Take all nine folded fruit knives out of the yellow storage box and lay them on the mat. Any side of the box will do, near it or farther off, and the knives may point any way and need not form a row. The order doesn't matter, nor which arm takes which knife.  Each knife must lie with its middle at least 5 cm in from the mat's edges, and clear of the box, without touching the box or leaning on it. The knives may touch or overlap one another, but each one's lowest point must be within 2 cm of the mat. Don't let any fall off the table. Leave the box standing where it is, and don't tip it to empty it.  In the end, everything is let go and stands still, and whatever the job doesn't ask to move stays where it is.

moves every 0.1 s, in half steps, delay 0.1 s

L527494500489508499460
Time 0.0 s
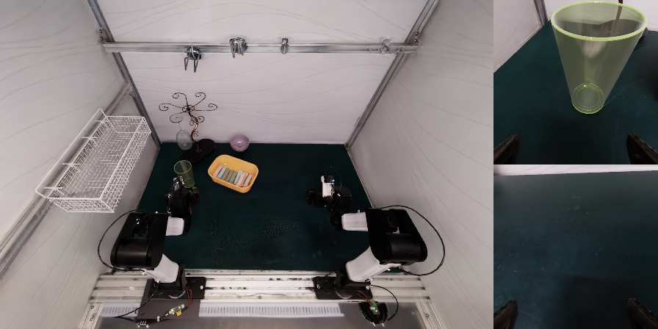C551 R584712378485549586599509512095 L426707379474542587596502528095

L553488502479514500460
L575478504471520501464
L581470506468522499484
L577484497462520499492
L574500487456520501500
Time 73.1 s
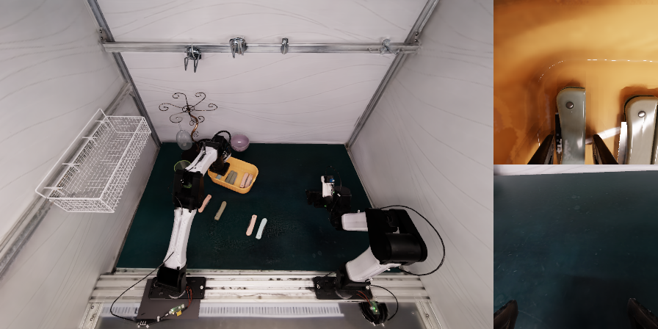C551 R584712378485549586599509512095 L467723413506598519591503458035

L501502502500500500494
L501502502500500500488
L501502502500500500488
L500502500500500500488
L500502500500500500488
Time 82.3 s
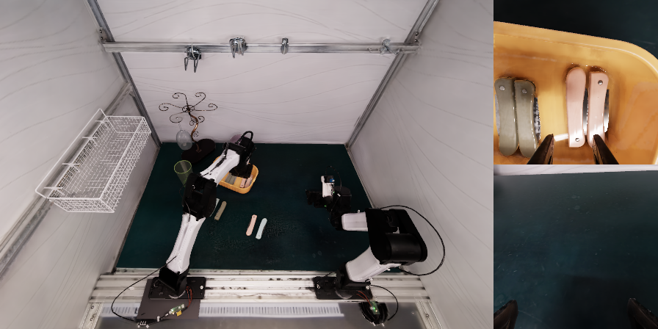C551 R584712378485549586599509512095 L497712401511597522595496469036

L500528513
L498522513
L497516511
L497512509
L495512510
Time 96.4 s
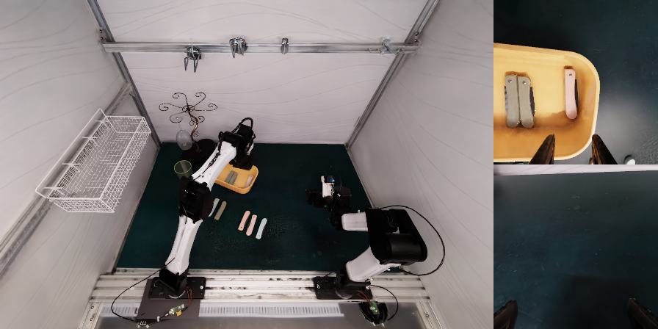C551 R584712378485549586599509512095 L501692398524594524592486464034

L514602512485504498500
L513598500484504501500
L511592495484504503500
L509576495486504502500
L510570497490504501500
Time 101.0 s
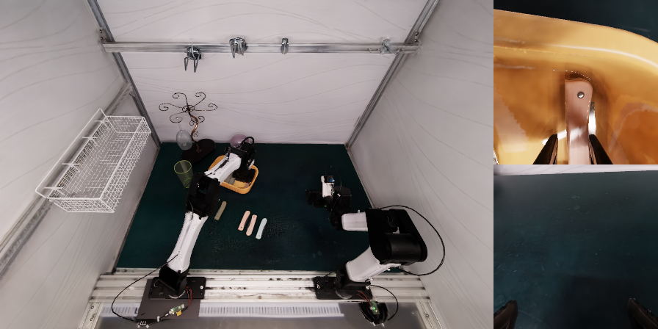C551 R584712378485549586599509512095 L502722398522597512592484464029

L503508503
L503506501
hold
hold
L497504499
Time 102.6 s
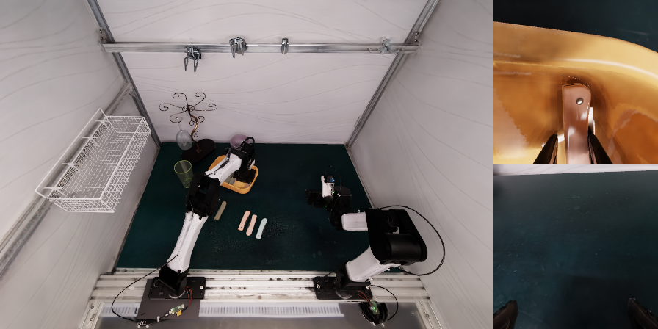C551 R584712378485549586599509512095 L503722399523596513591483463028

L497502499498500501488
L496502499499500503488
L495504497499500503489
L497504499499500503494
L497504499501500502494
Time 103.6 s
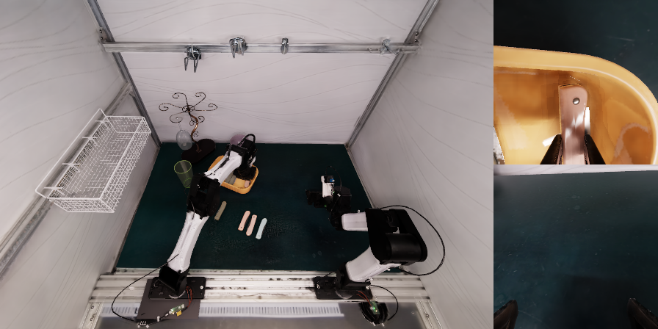C551 R584712378485549586599509512095 L504715401523596514591484463021

L483448512506502494500
L485448507508502493500
L494428508514502491500
L508404500516502491500
L518384492518502492500
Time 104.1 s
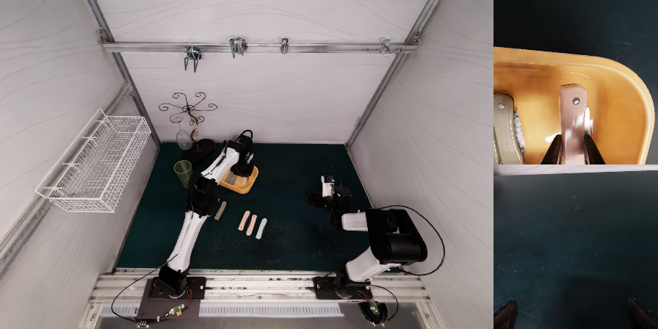C551 R584712378485549586599509512095 L500711401522596514592484463021

L533392471513502496500
L543408455510502499500
L554430437503502503500
L554446431500500506500
L547460431500498508500
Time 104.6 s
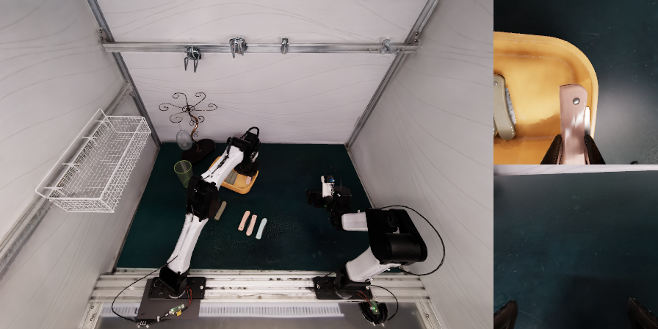C551 R584712378485549586599509512095 L506703393519597514591487461021

L543466436504496507500
L538476440508496504500
L536488442511496503500
L537502457515496500500
L542512472518494497500
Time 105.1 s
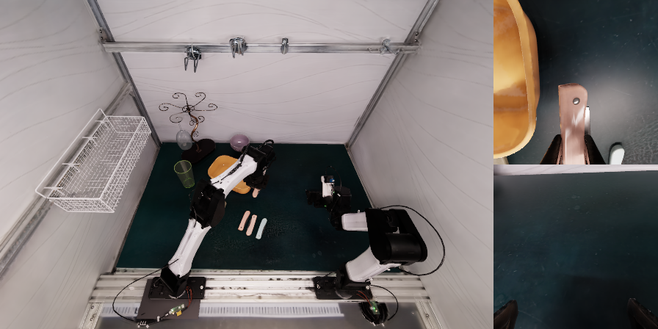C551 R584712378485549586599509512095 L514707375508599508591496459021

L541522485519494494500
L537522492518494492500
L532504502520496490500
L531494511519496488500
L528488516519496486500
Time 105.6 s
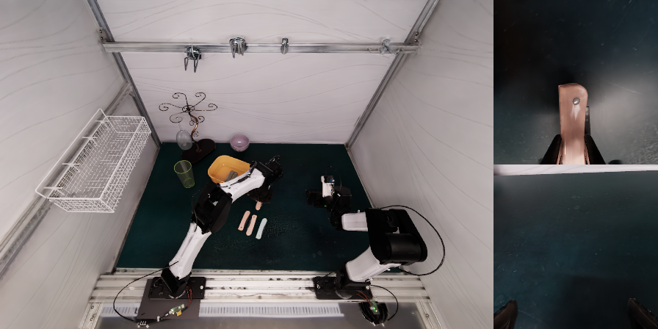C551 R584712378485549586599509512095 L517719368503599510591502459021

L526488517517496486500
L523488514515498487500
L523484512513498488500
L521478512511498488500
L520484510509498489500
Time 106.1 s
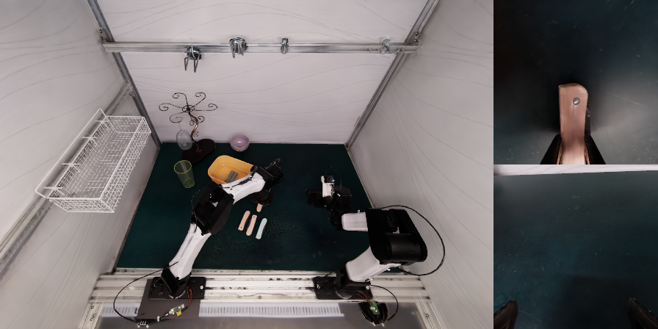C551 R584712378485549586599509512095 L518722369504599514592502460021

L518488509507500489500
L515492508508500491500
L514496506506500492500
L514500506506500492500
L512500505504500492500
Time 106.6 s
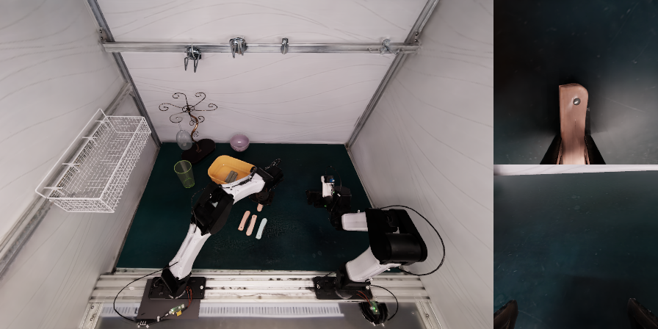C551 R584712378485549586599509512095 L519723369506599516592501461021

L511498503504500492500
L511498503503500495500
L511498503503500495500
L511498503503500495500
L511498503503500495500
L511498503503500495500
L511498503
L511498503
L511498503
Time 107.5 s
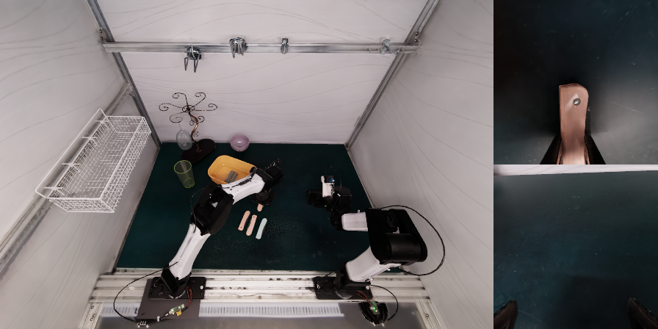C551 R584712378485549586599509512095 L519723370507598517592500461021

L509498503
L504498501
hold
hold
L496500499
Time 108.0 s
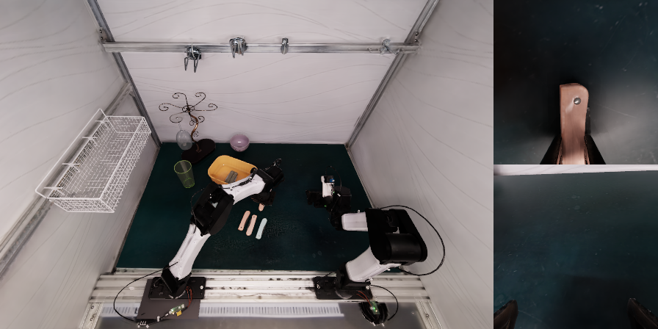C551 R584712378485549586599509512095 L520723370509598518592499461021

L496500499
L496498499
L496498499
L496498499
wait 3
L497498499498500501540
L499500496498500501540
L499500498498500501524
L499498498
hold
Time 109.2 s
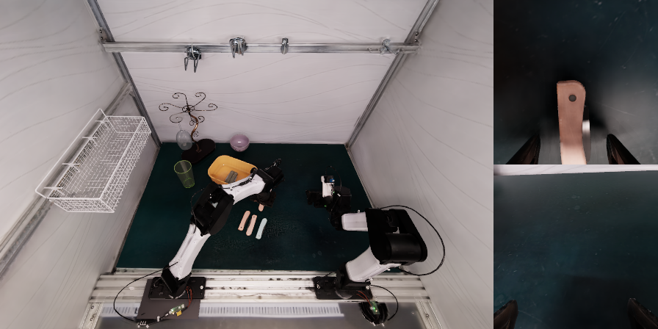C551 R584712378485549586599509512095 L520723370509598517592499461060

hold
L503470501
L506442498
L511416501
L511402501
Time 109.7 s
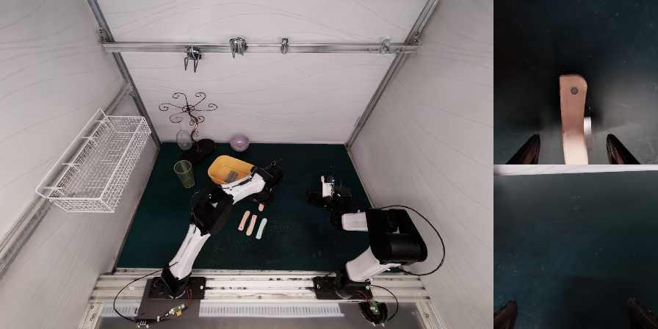C551 R584712378485549586599509512095 L520720369508598516592499461060

L501398502
L490400501502498499500
L469414514
L451430526
L435452541
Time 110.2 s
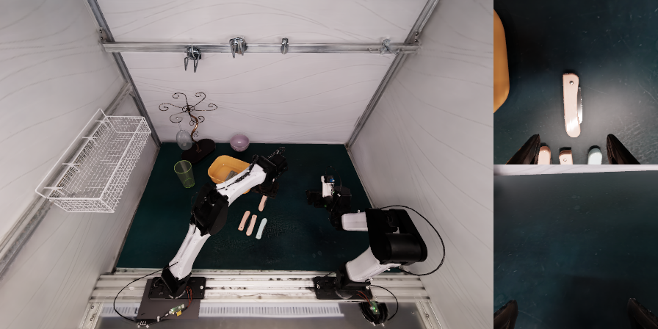C551 R584712378485549586599509512095 L521705371509598517592498461060

L427464554
L430470558
L438470557507504496500
L445472557509506495500
L445474559509506495500
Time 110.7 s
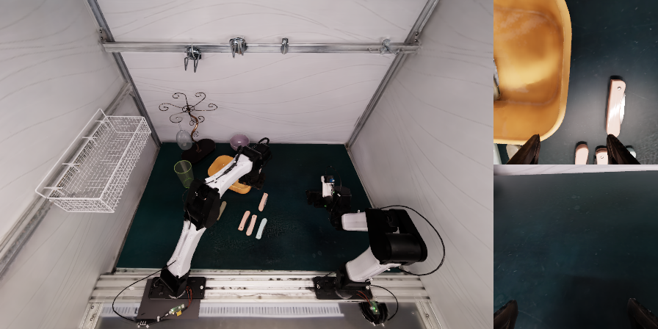C551 R584712378485549586599509512095 L506703381506599515593500464060

L446478561509506495500
L445484565509506495500
L447496565509506495500
L448512562507506496500
L452530561505506496500
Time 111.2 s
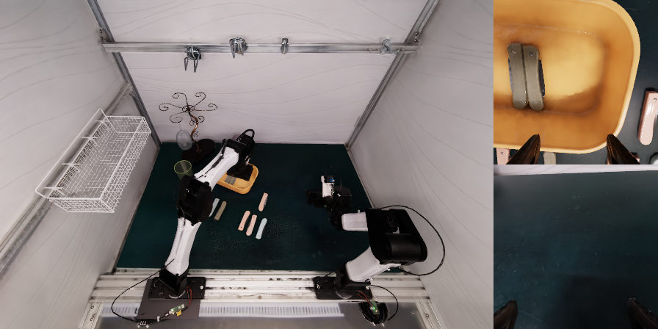C551 R584712378485549586599509512095 L493701391508598518594499465060

L454544561503506497500
L472544544502506499500
L477548541
L480544538502506499500
L478544538
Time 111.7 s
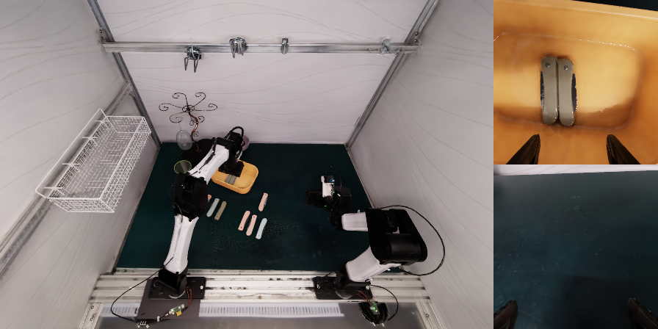C551 R584712378485549586599509512095 L484705399508598519593499465060

L481540533
L486542528
L496542520
L499542517
L498548513
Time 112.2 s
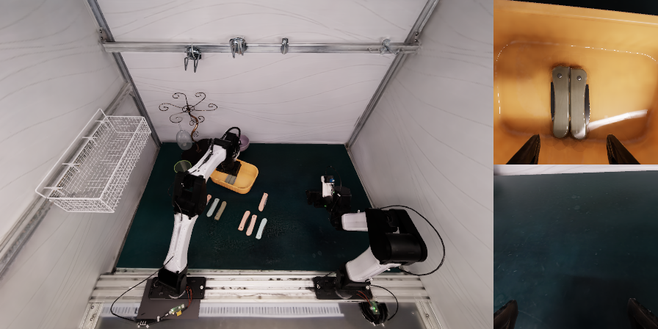C551 R584712378485549586599509512095 L481709403509598520593499464060

L496546514
L494548514
L493548513
L495546510
L497538509
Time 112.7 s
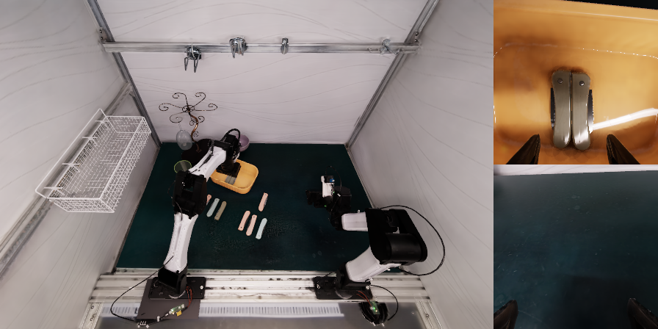C551 R584712378485549586599509512095 L481712403509598520593499463060

L497532509
L497530509
L496530508
L498530507
L497526505
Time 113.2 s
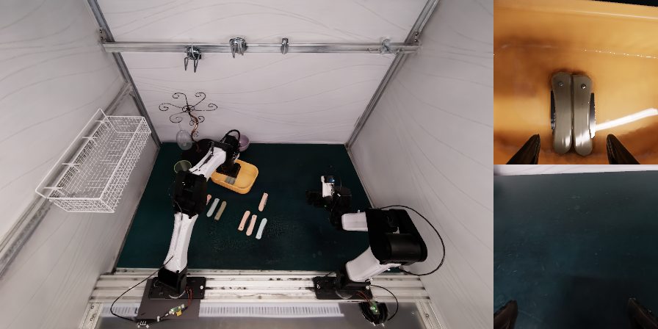C551 R584712378485549586599509512095 L480714404509597520593499463060

L499518503
L500506500
hold
L500496500
L500494500
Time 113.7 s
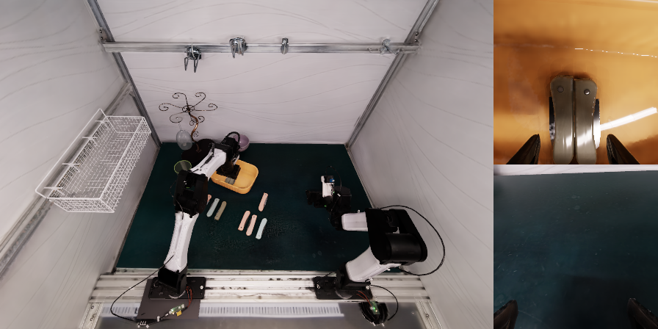C551 R584712378485549586599509512095 L480717404509598519593498463060

L500496500
L500496500
L500496500
L500496500
L500496500
L500496500
L501502502
L503510503
L503516503
L503522501
L500526500
L502528499
L503526503
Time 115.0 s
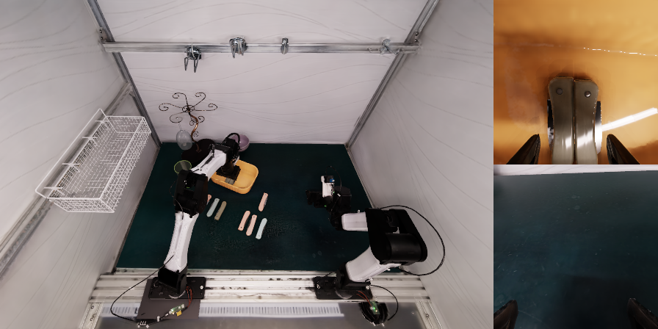C551 R584712378485549586599509512095 L480720404509598519593498463060

L503526503
L503526503
L501524502
L503520501
L500518500
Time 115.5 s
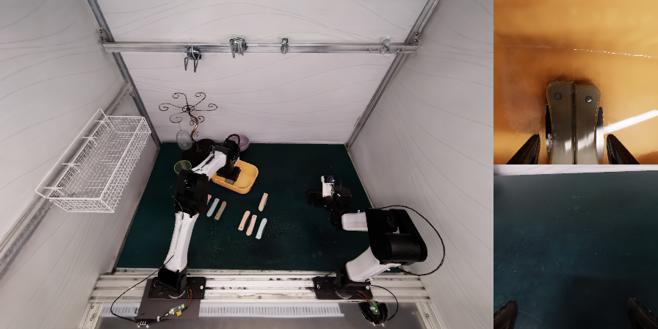C551 R584712378485549586599509512095 L480721405510597520593498462060

L500516500
L501516497
L499516498
L499516498
L500512500
L500504500
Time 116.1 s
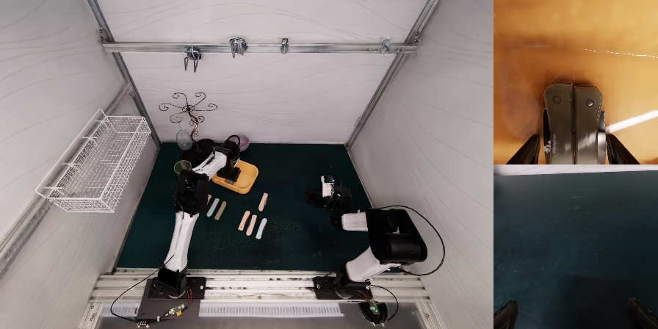C551 R584712378485549586599509512095 L480723405510598519593498463060

hold
hold
L500500500500498500494
L500500500500498500494
L500500500500498500488
L500500500500498500488
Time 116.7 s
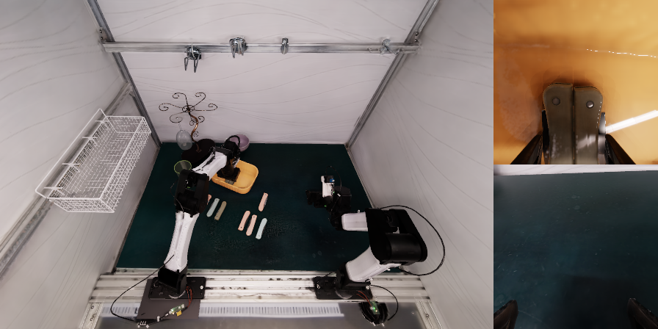C551 R584712378485549586599509512095 L480723405510598519593498462054

L500500500500498500488
L500500500500498500488
L500502500500498500494
L500500500500498500494
L504482507500500500494
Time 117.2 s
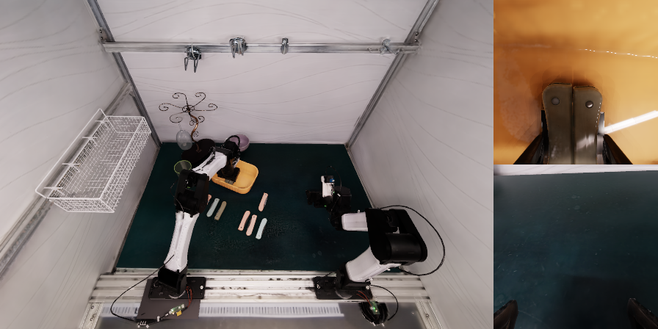C551 R584712378485549586599509512095 L480723405510598519593498463051

L509462516500500500504
L510440520
L510424518
L506416506502502499500
L504418499502502499500
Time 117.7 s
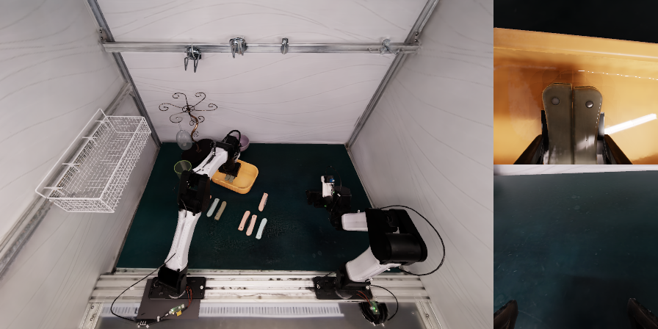C551 R584712378485549586599509512095 L482715410510597522593498464052

L501424491504502499500
L501426489506502498500
L500424475
L501404464504502499500
L503400442502502499500
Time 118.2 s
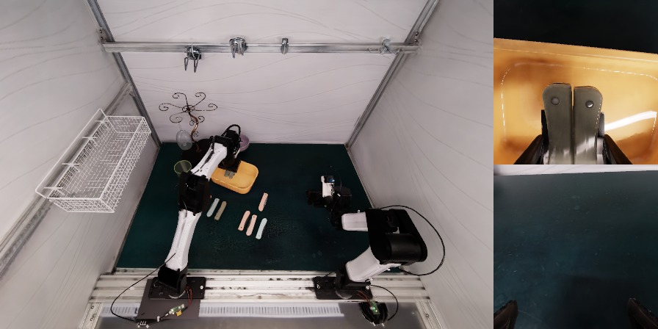C551 R584712378485549586599509512095 L481710408510598520593498464052

L505400421500502500500
L507412408
L507430403506504498500
L507444410510504497500
L509448422515502495500
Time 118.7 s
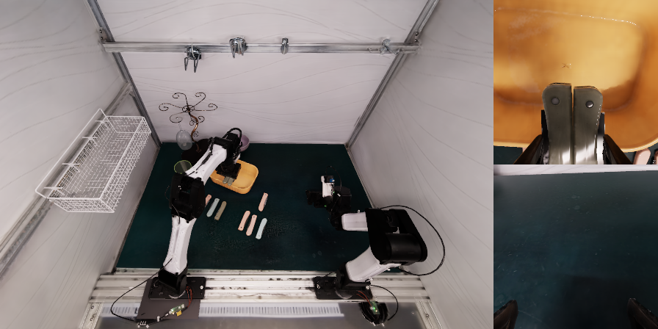C551 R584712378485549586599509512095 L481703391508599512593497464052

L509448430517502495500
L510448432519502494500
L510452432519502494500
L508458431519502494500
L508474432517500495500
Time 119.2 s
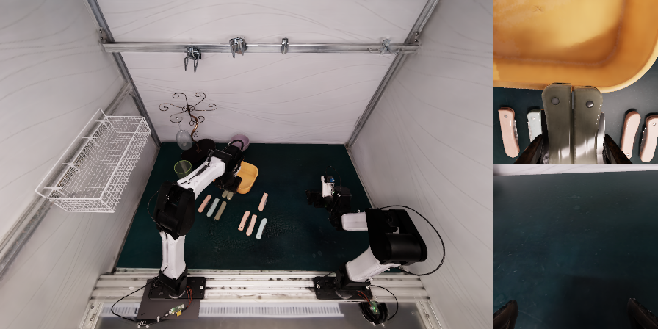C551 R584712378485549586599509512095 L482702372508599512592498462052

L507486435515500495500
L508506445515500493500
L507520454515500493500
L508530464517500493500
L510528478517500493500
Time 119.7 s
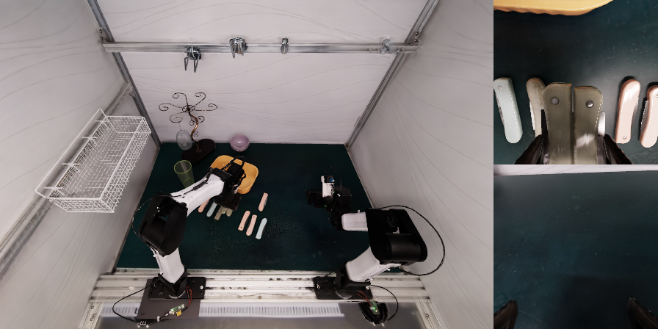C551 R584712378485549586599509512095 L482710356507599511592498461052

L513510494518500492500
L515502508520500492500
L514498512518500492500
L512500511517502493500
L509498510515502493500
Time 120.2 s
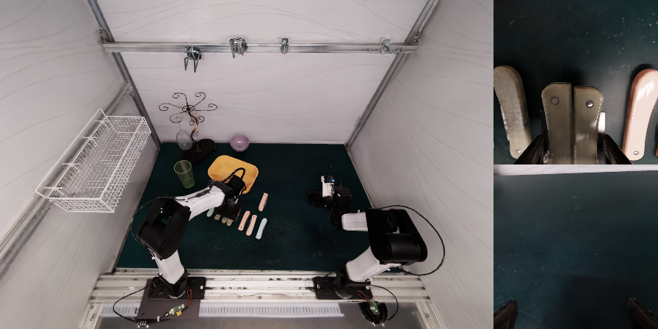C551 R584712378485549586599509512095 L482719351507599513592498461052

L509496510513502494500
L509490510513502496500
L509490510511502496500
L507494508510502497500
L505496509510502497500
